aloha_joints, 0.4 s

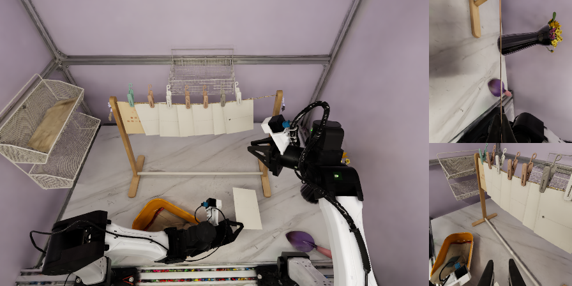R joints -4 60 79 -47 -56 -23, 257 -172 409, 54 79 -30, 83 -56 -1, 16. L joints -79 97 44 32 -15 -79, 130 -146 144, 41 -83 -37, -8 -44 89, 0. Camera -119 -52 888, 63 -2 -77, -2 -100 1
[-1.375, 1.690, 0.762, 0.555, -0.258, -1.384, 0.00, -0.066, 1.045, 1.373, -0.828, -0.979, -0.407, 0.17]

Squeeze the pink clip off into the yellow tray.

[-1.380, 1.862, 0.698, 0.600, -0.273, -1.468, 0.00, -0.056, 1.007, 1.324, -0.844, -0.969, -0.425, 0.14]
